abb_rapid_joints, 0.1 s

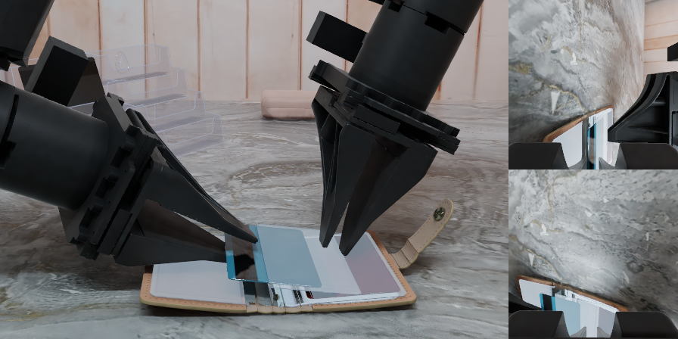R joints 27 99 57 -38 -23 22, 214 -108 22, -4 42 -91, 9 -90 -42, 12. L joints -48 105 25 51 14 -73, 196 -39 22, 39 -80 -45, 4 -48 88, 13. Camera -190 -52 187, 96 0 -29, 0 -100 0
T_ROB_R: MoveAbsJ [26.7,99.5,56.6,-37.9,-22.9,22.5], vmax, fine, tool0;
T_ROB_R: g_MoveTo 12.1;
T_ROB_L: MoveAbsJ [-48.3,104.5,25.5,51.2,13.6,-73.1], vmax, fine, tool0;
T_ROB_L: g_MoveTo 13.3;

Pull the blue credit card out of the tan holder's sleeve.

T_ROB_R: MoveAbsJ [26.8,100.0,56.6,-38.2,-22.7,22.6], vmax, fine, tool0;
T_ROB_R: g_MoveTo 13.4;
T_ROB_L: MoveAbsJ [-48.4,104.0,25.2,50.6,13.4,-72.9], vmax, fine, tool0;
T_ROB_L: g_MoveTo 0.0;
